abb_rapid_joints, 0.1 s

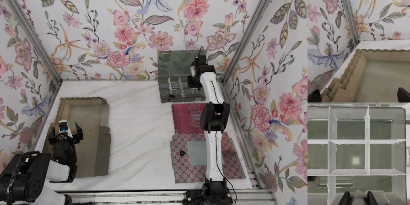R joints -5 149 149 -63 0 -4, 596 -361 116, 45 -4 -89, -3 -100 3, 23. L joints -5 93 10 77 -22 10, 356 341 139, 95 31 -8, 29 -94 -20, 95. Camera -108 -28 900, 60 -8 -79, -11 -99 2
T_ROB_R: MoveAbsJ [-4.6,148.6,148.7,-63.0,0.1,-4.3], vmax, fine, tool0;
T_ROB_R: g_MoveTo 23.2;
T_ROB_L: MoveAbsJ [-4.8,93.0,10.1,77.4,-22.5,9.9], vmax, fine, tool0;
T_ROB_L: g_MoveTo 94.6;

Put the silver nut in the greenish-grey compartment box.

T_ROB_R: MoveAbsJ [-4.6,148.3,147.0,-62.1,0.1,-4.2], vmax, fine, tool0;
T_ROB_R: g_MoveTo 17.9;
